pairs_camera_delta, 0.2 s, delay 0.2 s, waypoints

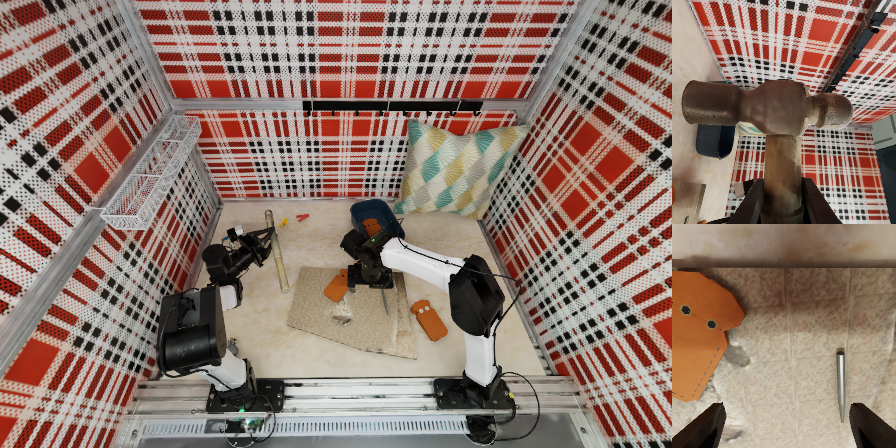R 105 196 887, 2 55 84, 100 3 -5, 82. L -195 31 836, 64 -59 49, -6 -67 -74, 21. Camera 884, 1 -64 -76

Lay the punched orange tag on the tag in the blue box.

R: position x=-82 y=-13 z=+15 rotation rx=+17.2 ry=+23.9 rz=+19.6 grip=+1 | L: position x=+0 y=+0 z=+1 rotation rx=-0.1 ry=+0.1 rz=-0.6 grip=-21
